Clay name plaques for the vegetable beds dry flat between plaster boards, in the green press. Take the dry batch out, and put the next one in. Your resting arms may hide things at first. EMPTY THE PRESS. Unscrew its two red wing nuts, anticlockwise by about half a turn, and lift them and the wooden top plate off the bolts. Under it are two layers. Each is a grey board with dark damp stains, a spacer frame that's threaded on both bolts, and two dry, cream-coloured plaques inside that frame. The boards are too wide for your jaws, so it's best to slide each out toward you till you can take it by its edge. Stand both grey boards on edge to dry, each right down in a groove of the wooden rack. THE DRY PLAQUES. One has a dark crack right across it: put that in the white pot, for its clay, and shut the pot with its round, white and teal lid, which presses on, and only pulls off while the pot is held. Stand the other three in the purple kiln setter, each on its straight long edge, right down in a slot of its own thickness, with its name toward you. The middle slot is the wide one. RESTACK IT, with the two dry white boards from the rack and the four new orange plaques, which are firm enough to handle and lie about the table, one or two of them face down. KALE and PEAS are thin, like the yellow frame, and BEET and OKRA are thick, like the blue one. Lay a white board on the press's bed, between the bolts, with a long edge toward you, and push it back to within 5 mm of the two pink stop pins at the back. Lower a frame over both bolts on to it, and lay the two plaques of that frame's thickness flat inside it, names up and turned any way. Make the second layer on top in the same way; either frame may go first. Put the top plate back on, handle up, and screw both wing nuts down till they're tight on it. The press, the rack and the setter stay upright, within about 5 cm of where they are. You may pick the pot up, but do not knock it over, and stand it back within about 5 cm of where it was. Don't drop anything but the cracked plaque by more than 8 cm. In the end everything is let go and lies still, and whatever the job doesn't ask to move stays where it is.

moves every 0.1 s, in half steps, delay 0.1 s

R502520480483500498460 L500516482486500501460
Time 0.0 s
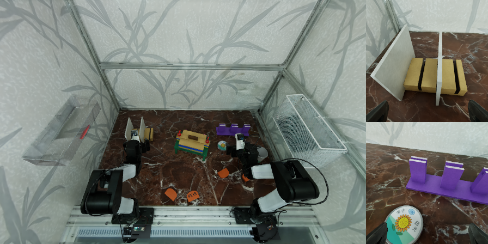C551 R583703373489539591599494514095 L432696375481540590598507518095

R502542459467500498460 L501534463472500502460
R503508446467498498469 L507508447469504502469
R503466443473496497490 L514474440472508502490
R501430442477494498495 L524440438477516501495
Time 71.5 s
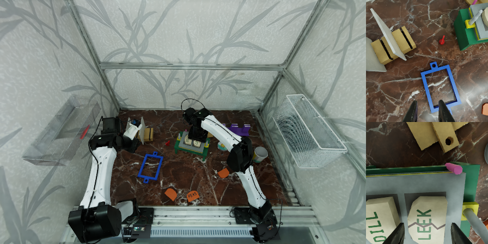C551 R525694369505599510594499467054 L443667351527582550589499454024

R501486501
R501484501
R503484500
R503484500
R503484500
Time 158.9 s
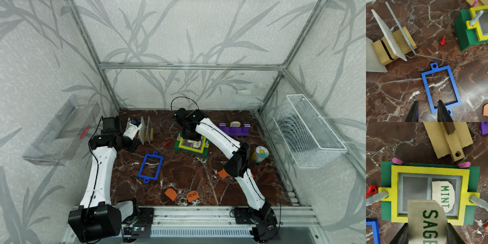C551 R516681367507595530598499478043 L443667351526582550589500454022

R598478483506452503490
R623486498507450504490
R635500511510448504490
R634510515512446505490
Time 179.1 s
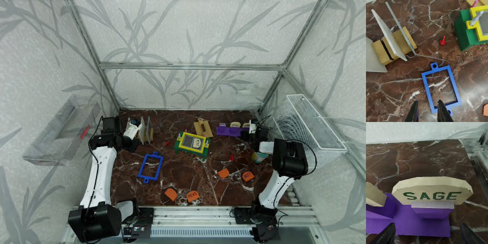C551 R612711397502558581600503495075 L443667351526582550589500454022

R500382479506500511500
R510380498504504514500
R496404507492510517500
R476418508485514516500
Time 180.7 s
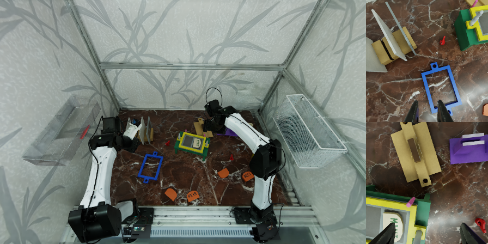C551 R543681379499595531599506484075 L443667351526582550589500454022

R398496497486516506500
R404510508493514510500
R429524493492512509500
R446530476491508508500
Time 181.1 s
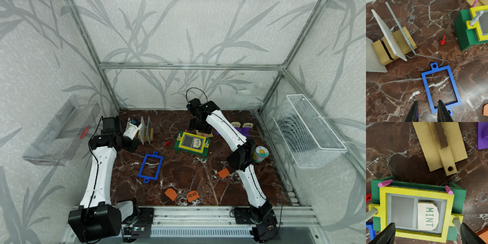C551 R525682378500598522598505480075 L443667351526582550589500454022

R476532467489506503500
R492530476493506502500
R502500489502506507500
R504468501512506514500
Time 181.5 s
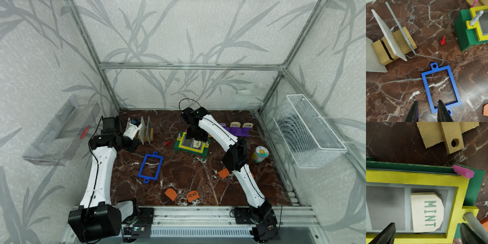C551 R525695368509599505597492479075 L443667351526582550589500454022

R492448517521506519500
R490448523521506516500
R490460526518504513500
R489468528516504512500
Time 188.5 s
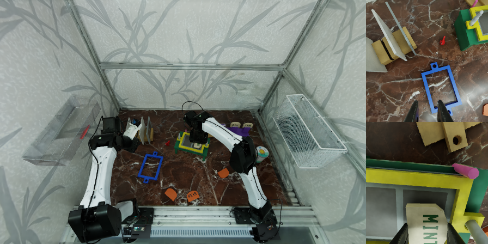C551 R525696368503599510598499480043 L443667351526582550589500454022

R478422539518496510490
R477438547519494512490
R485464540515492508490
R491474540514490505490
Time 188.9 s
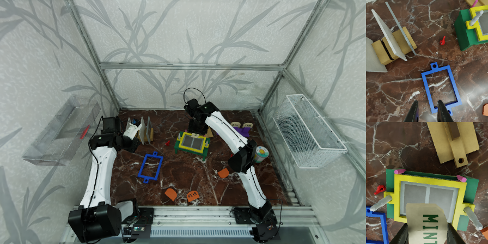C551 R520677374492597524598512482043 L443667351526582550589500454022

R517494529505488497490
R535506521498486490490
R574518504488482484490
R601518489482478481490
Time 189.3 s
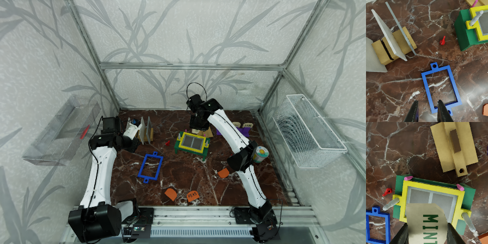C551 R523673378490595528598514487043 L443667351526582550589500454022

R628526480479476478490
R635510481485474487490
R636506480495472493490
R633512477501470499490
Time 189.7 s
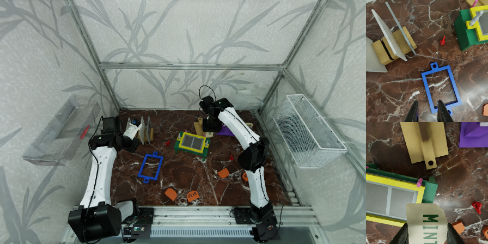C551 R544679374500599513600501494043 L443667351526582550589500454022

R626526470506472500490
R617532471511472502490
R588544480513474504490
R562552491516476503490
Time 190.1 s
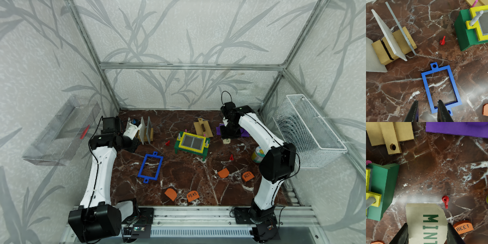C551 R568684364501599510600499502043 L443667351526582550589500454022

R513560512517476505490
R481570524519476506490
R449584524514474505490
R430596518512474505490
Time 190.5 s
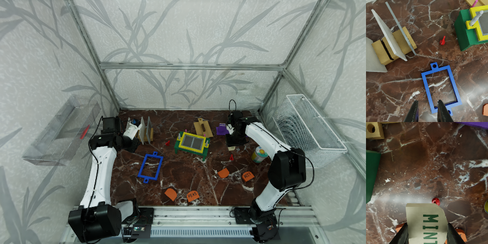C551 R573695361499599513599499511043 L443667351526582550589500454022

R424596510507474504490
R435600506501480501490
R461590508499488501490
R479578508499494501490
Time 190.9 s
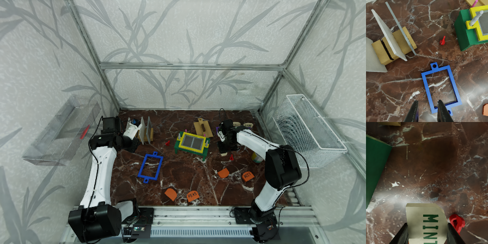C551 R564709359497599514597500523043 L443667351526582550589500454022

R489562509
R491554508499496501490
R492548503
R494544497493496499490
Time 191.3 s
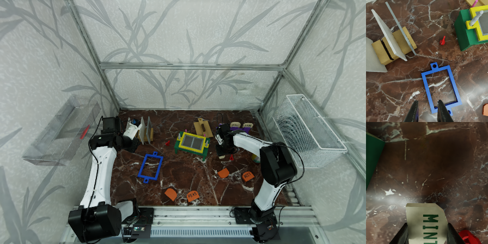C551 R563716360497599514597500524043 L443667351526582550589500454022

R496536496493498499490
R494528497493498499490
R494522497
R494520497
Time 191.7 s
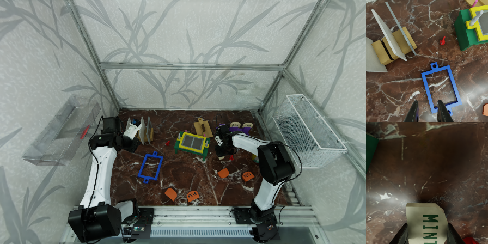C551 R563719359497599514597500524043 L443667351526582550589500454022

R494520497
R494520497
R494516497
R494508500
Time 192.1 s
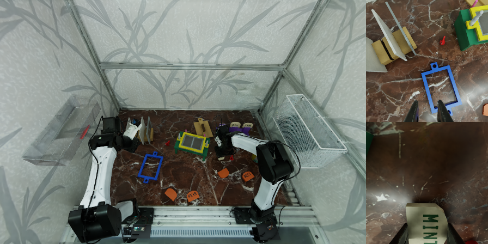C551 R563721359498599511597500524043 L443667351526582550589500454022

R495500503
R497498503
R499498504
hold
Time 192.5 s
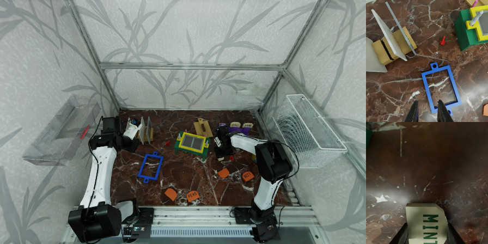C551 R562721359497599511597500524043 L443667351526582550589500454022

R500498503
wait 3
R503496494499500499537
R505494488494500497537
R505480488496500499532
R505466488
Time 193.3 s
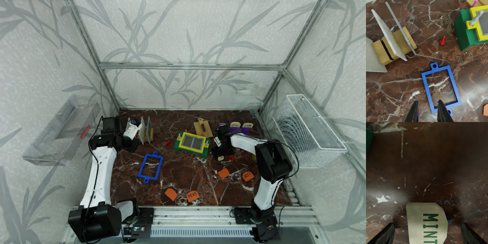C551 R562721359497599511597500525078 L443667351526582550589500454022

R501454490496510502500
R498442493499520504500
R497444492493548510500
R498454485487572515500
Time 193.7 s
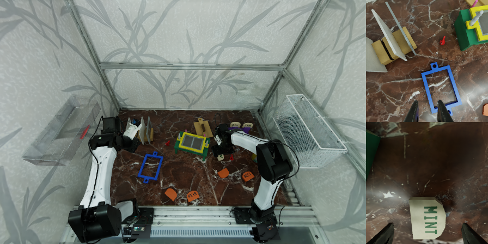C551 R562717359497600509598501521079 L443667351526582550589500454022

R499466483478600521500
R502472483472620523500
R505478483466634523500
R506482484462642522500
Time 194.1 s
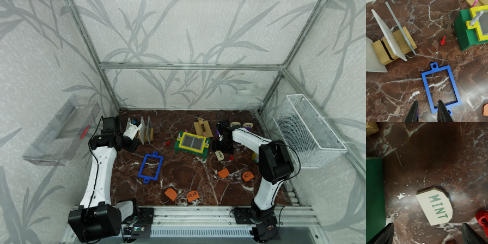C551 R560711359490599505597511478079 L443667351526582550589500454022

R506492484456638519500
R503496484454634518500
R505498488458616514500
R506498487462600512500
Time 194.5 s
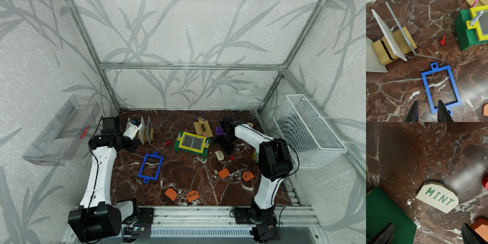C551 R559709360480598499564512424079 L443667351526582550589500454022

R508498488469576507500
R509500487475556504500
R509502487482536502500
R509502487486524501500
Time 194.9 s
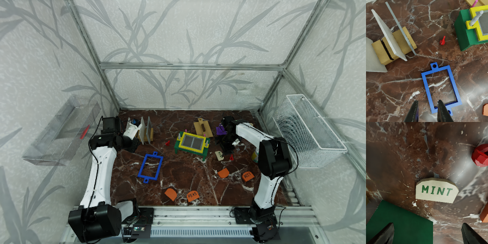C551 R559708361474596496534506406079 L443667351526582550589500454022

R512504487490516499500
R514504488491510498500
R514504488491508498500
R514504488491508498500
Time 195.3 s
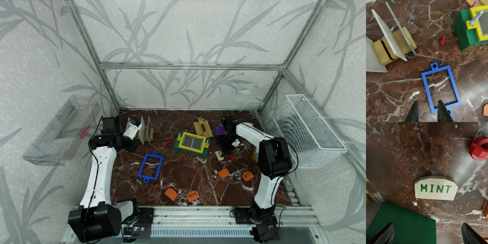C551 R558708361473596496528504404079 L443667351526582550589500454022

R514504488491506498500
R509504490494504497500
R504504493
R501504496
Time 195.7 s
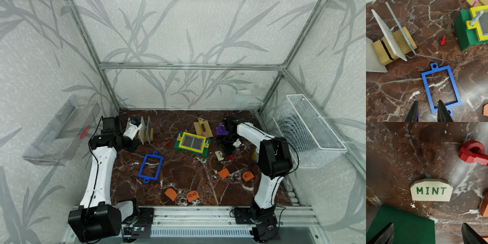C551 R560708360473596494525501403079 L443667351526582550589500454022

R501504496
R501502496
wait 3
R503522497
R504536498
R504542501
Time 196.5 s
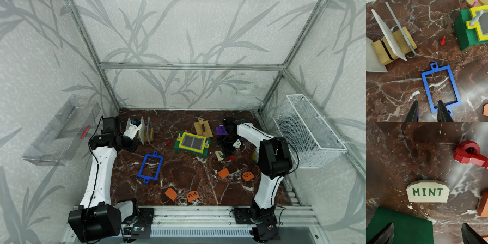C551 R560710359474596492525499403079 L443667351526582550589500454022

R502540510
R501532517506502503500
R500526518509502502500
R501522517507502501500
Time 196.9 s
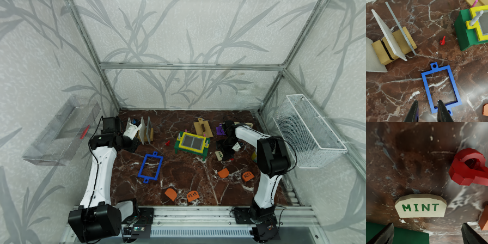C551 R561716357474596491525497403079 L443667351526582550589500454022

R501520514507500501500
R499520516
R499520513
R499520513
